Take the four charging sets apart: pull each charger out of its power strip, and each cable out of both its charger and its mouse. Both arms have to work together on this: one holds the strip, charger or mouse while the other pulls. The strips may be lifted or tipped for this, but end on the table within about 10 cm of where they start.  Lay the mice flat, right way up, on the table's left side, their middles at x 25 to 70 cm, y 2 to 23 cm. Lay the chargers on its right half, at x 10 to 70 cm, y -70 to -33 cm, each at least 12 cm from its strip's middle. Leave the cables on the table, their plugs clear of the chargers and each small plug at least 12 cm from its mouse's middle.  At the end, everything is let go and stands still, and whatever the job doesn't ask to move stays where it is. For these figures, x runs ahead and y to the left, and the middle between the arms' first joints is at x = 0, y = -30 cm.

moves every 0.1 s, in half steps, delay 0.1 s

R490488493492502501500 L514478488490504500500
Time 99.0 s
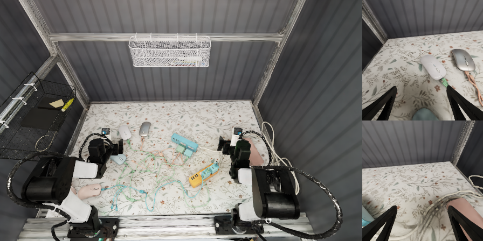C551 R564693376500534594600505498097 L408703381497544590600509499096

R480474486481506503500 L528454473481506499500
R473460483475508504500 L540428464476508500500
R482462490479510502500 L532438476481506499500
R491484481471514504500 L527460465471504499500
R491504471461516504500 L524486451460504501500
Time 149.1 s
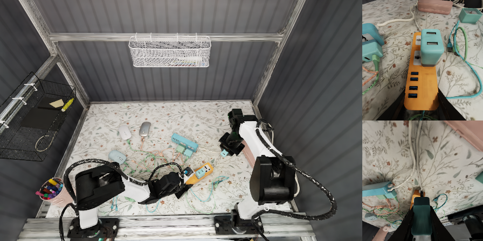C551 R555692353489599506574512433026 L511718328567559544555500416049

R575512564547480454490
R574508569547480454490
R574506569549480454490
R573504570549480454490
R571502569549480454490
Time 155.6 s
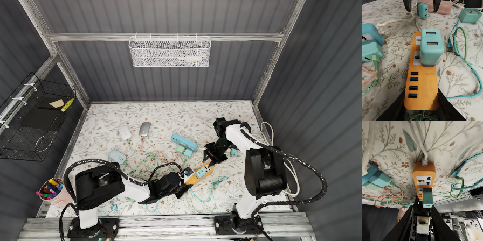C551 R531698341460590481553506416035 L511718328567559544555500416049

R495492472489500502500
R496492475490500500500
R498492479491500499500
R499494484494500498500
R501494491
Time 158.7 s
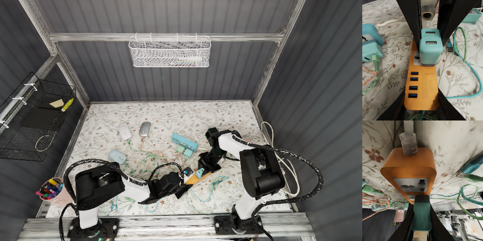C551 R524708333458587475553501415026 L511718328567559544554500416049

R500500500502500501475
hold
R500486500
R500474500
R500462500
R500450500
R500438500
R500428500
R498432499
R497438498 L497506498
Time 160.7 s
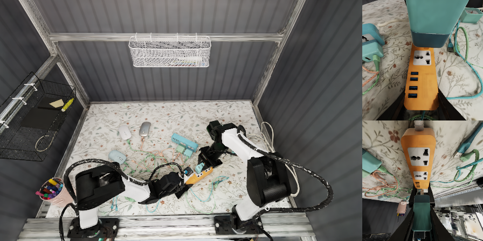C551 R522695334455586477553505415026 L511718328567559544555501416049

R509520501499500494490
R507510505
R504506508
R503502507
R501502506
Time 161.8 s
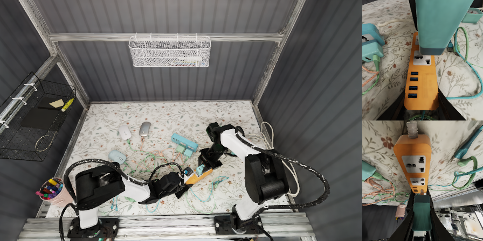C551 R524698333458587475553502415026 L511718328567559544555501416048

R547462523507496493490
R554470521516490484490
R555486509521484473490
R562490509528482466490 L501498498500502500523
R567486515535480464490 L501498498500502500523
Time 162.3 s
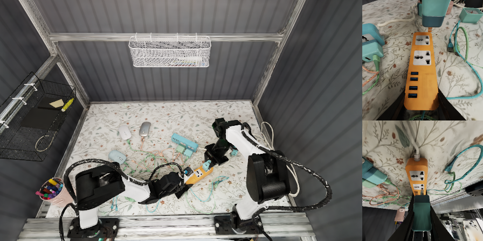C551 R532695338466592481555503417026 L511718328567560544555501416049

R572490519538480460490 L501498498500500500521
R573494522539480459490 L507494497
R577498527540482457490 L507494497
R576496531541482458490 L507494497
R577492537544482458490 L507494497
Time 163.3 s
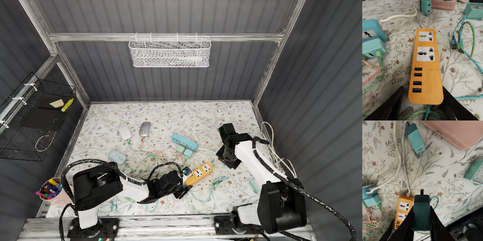C551 R557697342512597520575504434026 L506719327563564544556502417070

R568484545548482456490 L493420485504502488500
R562484548550482457490 L502406490505502482500
R549494549549480461490 L512392494510502475500
R542502549550478467490 L521376498512502469500
R528506547547478472490 L527364507514500463500
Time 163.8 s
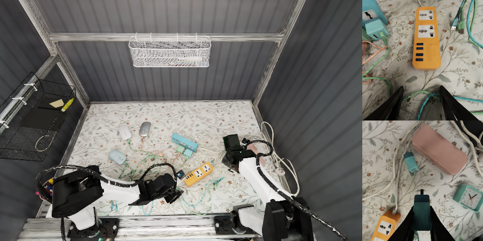C551 R567702344528587541584499445026 L496717321555574539554504416070

R517504549546478476490 L531356515516500460500
R511500551543482481490 L530360526515502457500
R507500549539488486490 L529366535515506457500
R506500548534494490490 L530378545515510454500
R505502545529498493490 L531384556516514453500
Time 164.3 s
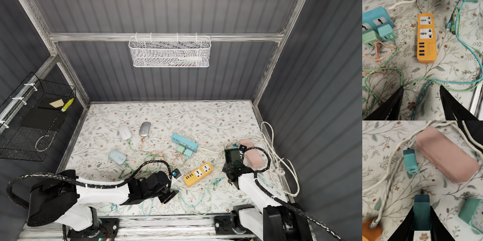C551 R569711345529578555589498455026 L491709322555574537553503415070

R506502541523500494490 L535392561520520451500
R505500538522500496490 L542390566521524449500
R504504525517500497490 L546388571525526447500
R504510515511500498490 L551382577529526445500
R503514507506500499490 L551386580531528446500
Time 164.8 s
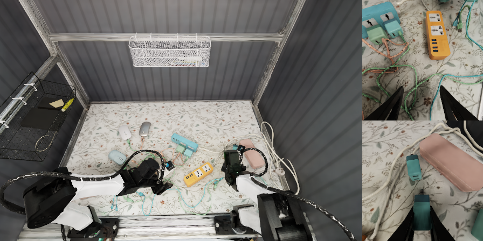C551 R569714350530572562589501455026 L485710329561574529546496412070

R502520501 L550388582531528449500
R501518496 L557384569533522450500
R501518491 L565374560537518450500
R499518487 L571370552540514453500
R499518487494498501490 L569374555539508454500
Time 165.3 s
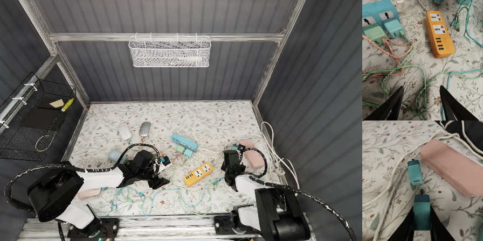C551 R569714352531570565589502455026 L483712332567572519538489408070

R499518487493498500490 L564376559540504457500
R499518487493498500490 L562376561540502457500
R499518487493498500490 L550386574537506458500
R499518484492498501490 L531404581532510461500
R499514487493498500523 L513426582528514466500
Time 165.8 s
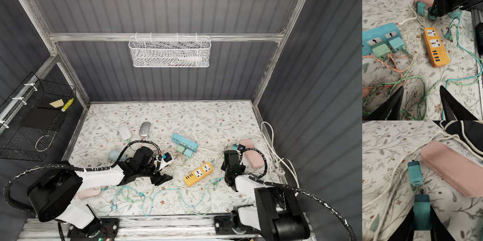C551 R569714352532569566589502455026 L487703338575563522535492407070

R500514486493500500523 L507448573524520473500
R499514487493500500520 L507464563522524476496
R500484514507502500500 L506466561520526478500
R500500500500500500500 L500500500500500500500
R500500500 L500500500500500500500
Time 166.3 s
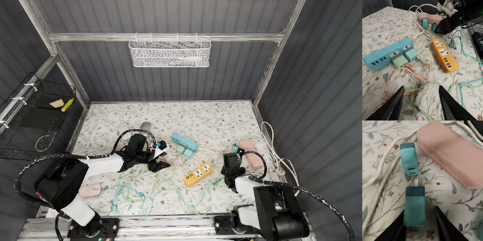C551 R569719347531574560590499456047 L483701350580556518528491404067

L502498494
L505486513509498494500
L508480520513498492500
L510478521514498490500
L510476521514498490500
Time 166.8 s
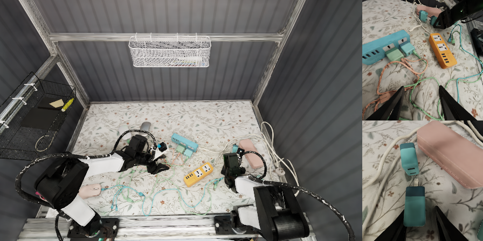C551 R569719347531574560590499456047 L483704346578561514528487405067

R499482502503500500500 L506474541516504487500
R498464503504502501500 L500472559517510483500
R495440504506502499500 L497470574519516479500
R496418509510502500500 L496472573519522479500
R493392520514504500500 L499476558518526481500
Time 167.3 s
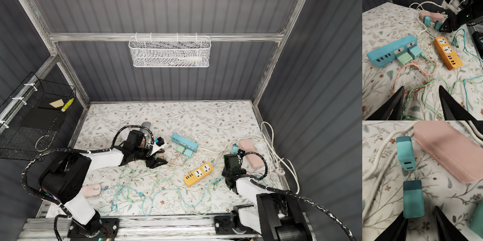C551 R569717343531577556590496456047 L480702356582555515525489404067

R494376523516504501500 L501478547515526481500
R495392518514504500500 L504484532513524485500
R475406519506506502500 L501486530512522486500
R453418521499506504500 L499486533512522486500
R449422528501508506500 L499488533512520486500
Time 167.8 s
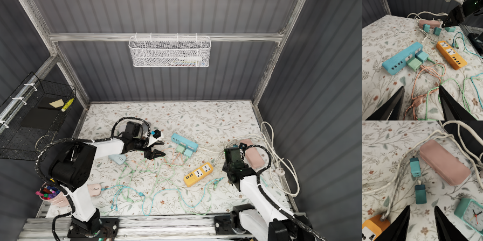C551 R564702345527578556591498458047 L479700365587549508513492401067

R445438533500512507500 L499488533509518487500
R441460532497514508500 L498492528509518487500
R425466540496514509500 L498490530509518487500
R443464540504514508500 L498494523508516489500
R440462544506516512500 L498494523508516489500
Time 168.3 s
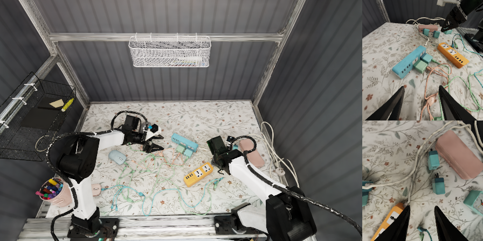C551 R551700348525587543591494459047 L477698372590544502505494400067

R433462543505516513500 L498494523508516489500
R413464551500512514500 L497494529508518489500
R426466546504510515500 L496496524505514489500
R427470542501510516500 L497498522505514489495
R422472538499510516500 L496498519504516488495
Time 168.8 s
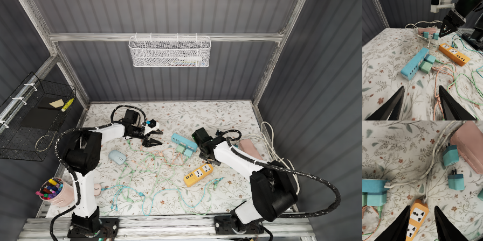C551 R539699352523591535589495454047 L475697378592540497498497400065

R404474547496508517500 L496498527505516489500
R418474540500506514500 L495500521505514489500
R422474535499508516500 L495500518502514490500
R421474533496508517500 L495500518502514490500
R412474539496508517500 L497500522504514488500
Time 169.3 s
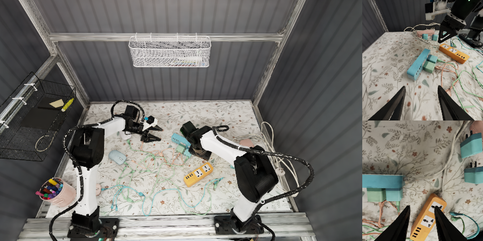C551 R525699357519595525588495452047 L474696384593537492491500400062

R420478534497506515500 L494502515501514488500
R439490528498506513506 L495502511500512490500
R454500524500504510506 L496504509500512490500
R463504525503504510500 L497504505497510490500
R466502528506502509500 L499504504497508490500
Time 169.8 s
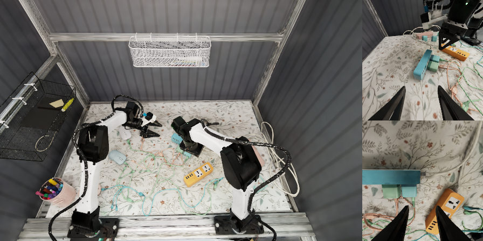C551 R516702360515598516587495451053 L473695389593534487485504401062

R465494529509502509500 L499506502496506492500
R464488534513502509500 L499506502497506493500
R465488536513502509500 L499506504499506492500
R465490536513502509500 L498506506499506492500
R464490538513502509500 L498508506496504492500
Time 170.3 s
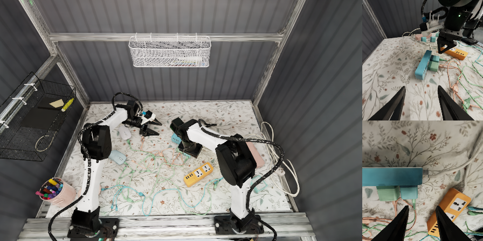C551 R514706360515598512587493451053 L472695391593532484481505402062

R465486536515502510500 L499508502496504492500
R469482534516502509500 L501508498495502494500
R470478533516502509500 L502508497496502495500
R472478534516502509500 L503508500496500495500
R472478534516500509500 L503508500499500494500
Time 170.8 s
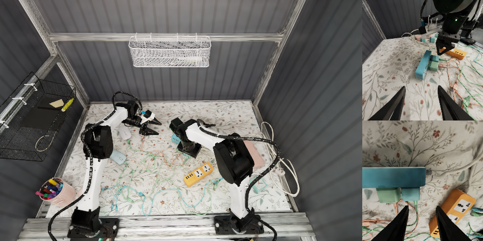C551 R513707360514598511586493450053 L472695391593531483480504402062

R473478532517500507500 L503508502
R476480527515500506500 L503510502
R487486518510500502500 L502510501
R496492512507502500500 L500512500
R504496508 L501508498
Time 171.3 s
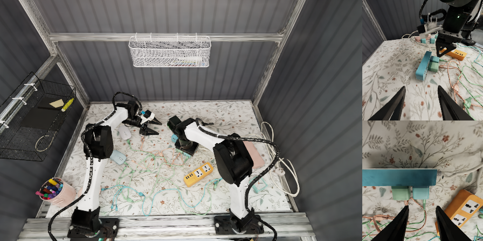C551 R509705364510598517587500450053 L472695391594529483480505402062

R507496505 L500504500
R506498502
R504498501
R503498500
hold
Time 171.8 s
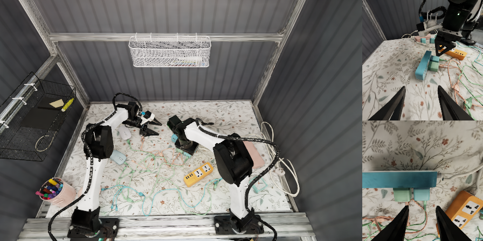C551 R510704365511598519586500450053 L472696391594529483480505402062

hold
R507528505
R512556511
R511556508
R513564506
R509562509
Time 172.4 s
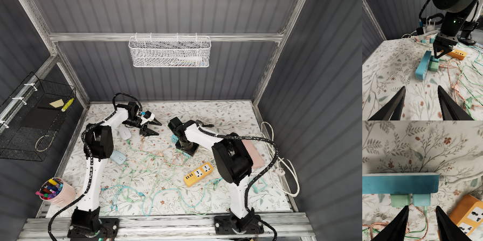C551 R510710366511598519586501448053 L472696391594529483480505402062

R509560509
R509560504
R509544501
R506530499
R504520498
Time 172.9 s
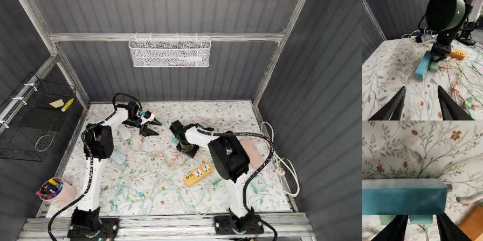C551 R511716367511597520586501448053 L472696391594529483480505402062

R505518496
R506518495
R505516496
R503512495
R501506496
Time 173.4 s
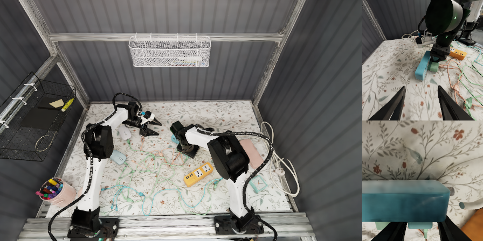C551 R512718367511597519586501449053 L472696391594529483480505402062

R496502499497500500460
R492500501497500500460
R493500500497500500460
R493500500497500500460
R493500500497500500460
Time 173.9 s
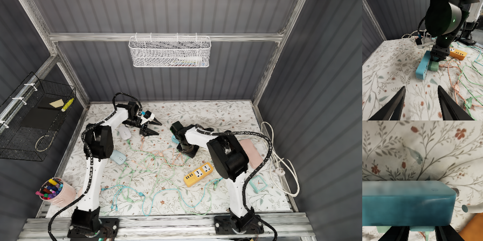C551 R512719368511598519586500450041 L472696391594529483480505402062

R493500500
R493500500497484500490 L506512492498502503500
R493498500497468500490 L512522486497506505500
R493498500497458500490 L515530481495506507500
R494498498499456502490 L518536478495508507500
R496498495499460502490 L515534479497508508500
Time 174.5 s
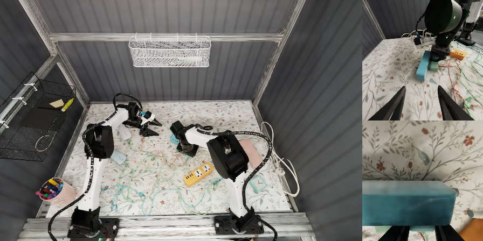C551 R511719369509597521593499463041 L472697391594529482480502402062

R499498492498470503490 L514528480498506506500
R498498489496480502490 L513528482500506507500
R499498487496488502490 L510526482501506506500
R500498486496492502490 L511528481503506507500
R502498487496494502490 L512532479500508507500
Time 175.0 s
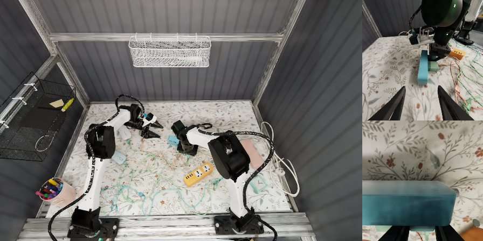C551 R510719369506597522596500474041 L474700389593530479478500402062

R502500487 L514532480501508508500
R502500487 L510524485503506507500
R502498487 L508516489504504505500
R502498487 L506512492504504505500
R502498490 L505512493505504503500
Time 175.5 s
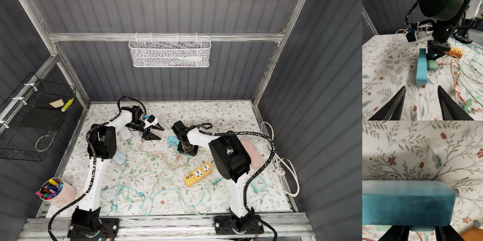C551 R510719369505597522597501476041 L475703387592531477477498403062

R504498491 L505510493505504503500
R503498492 L505508493505504503500
R503498495 L505508493
L505506493
L501504496
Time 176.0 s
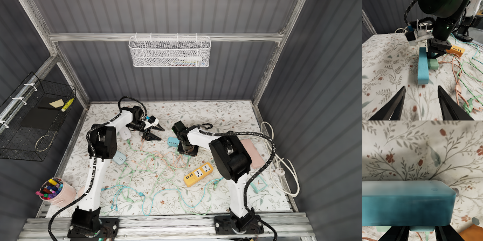C551 R511719368505598521597500476041 L475703387591533476475500403062

L500504497
hold
hold
hold
L499496502
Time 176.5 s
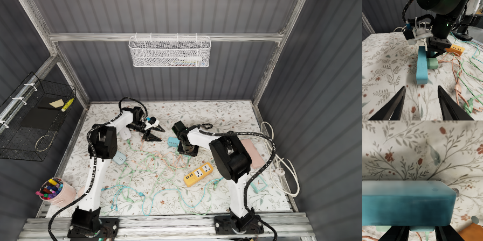C551 R511718368505598520597500476041 L475704386591534476475500403062

L499496502
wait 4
L515508496500500500495
L530520492500500500495
L540526491
L548514494
L542502503507498497500
L536494508508496496500
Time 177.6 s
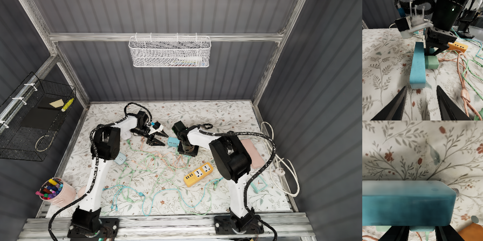C551 R511718368505598520597500476041 L481712382590534473473496404058

L530486513510496497500
L530478513511498495500
L525474513510498497500
L523474509507498497500
L523474506507498497500
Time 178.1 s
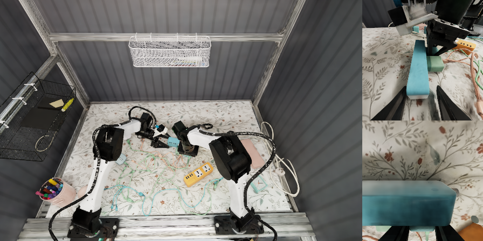C551 R511718368505598520597500476041 L486716382591534474474497404058

L521474508507498497500
L516472509507498497500
L511468512507498497500
L506468512507498497500
L505468511506498499500
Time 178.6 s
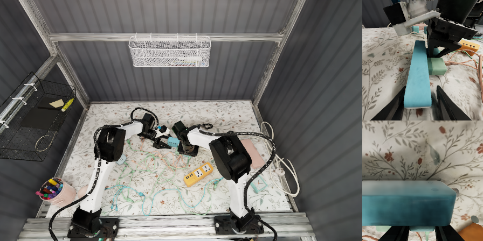C551 R511718368505598520597500476041 L488717381591533475474498404058

L503468510506498499460
L504470508506498499460
L503472507506498499461
L503476507504500498471
L503478507505500496471
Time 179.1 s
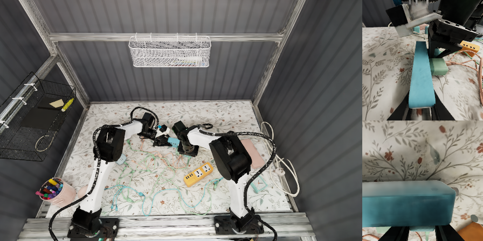C551 R511718367504598520597501476041 L488716382591535475475497403030

L503478507505500496471
L503480507506500495490
L504480505506500495490
R498500479492500497490 L502476514510500492490
R499500456483498496490 L501470523515500493490
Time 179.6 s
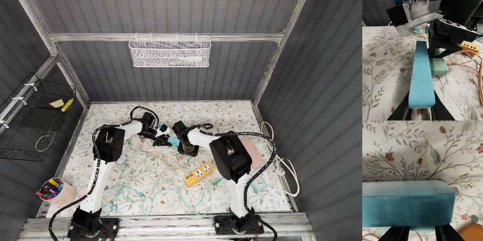C551 R511718368504598520597501476041 L488716382590536476476497403030

R500498434473496496490 L501466530519498491490
R502498413466494496490 L502460536523498492490
R502500396460492494490 L500456546529498491490
R500504378453490494490 L495454555534496490490
R500508368449488493490 L493456566539494490490
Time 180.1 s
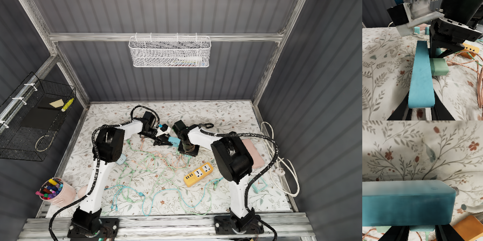C551 R511716366505598519596500473041 L489714381590536475475497403030

R498512360445486495490 L491452576546492490490
R497514364445486495490 L489454578546492490490
R496516366445484495490 L487456578545492492490
R491512374457486495490 L490470564535494492490
R491500418483492496490 L493480531517498493490
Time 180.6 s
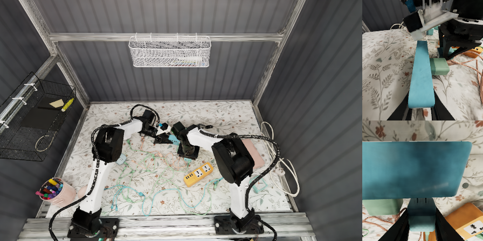C551 R510716352507600502597494478041 L489709388591537482477510403030

R488486479512500501490 L499508492495502497490
R484476509518504505490 L501524481487504498490
R480476522525504506490 L501532474482504497490
R481480528528502505490 L502536470480504498490
R479480529529502503490 L501540467477504498490
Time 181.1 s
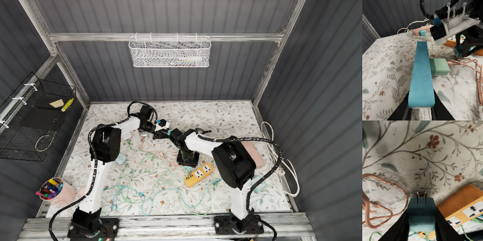C551 R510715347507600503597493477041 L488707389592537484478513403030

R479478529528502505490 L501540464477506498490
R479478534530502506490 L502538462474506499490
R481478533530502506490 L503540461474506499490
R481480531528502505490 L502542462474506499490
R482482529524500504490 L501542467477504498490
